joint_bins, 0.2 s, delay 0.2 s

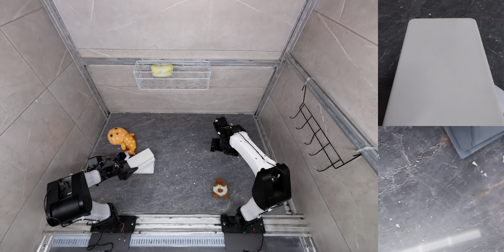R joints 19 90 76 -63 12 31, 320 -237 151, 26 -13 -96, -26 -96 6, 90. L joints 24 81 22 -2 61 58, 279 266 69, 57 -71 -42, -78 -63 -1, 65. Camera -141 -40 894, 65 -1 -76, 0 -100 1

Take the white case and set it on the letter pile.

128 127 127 129 127 127 255 128 134 125 137 128 128 69
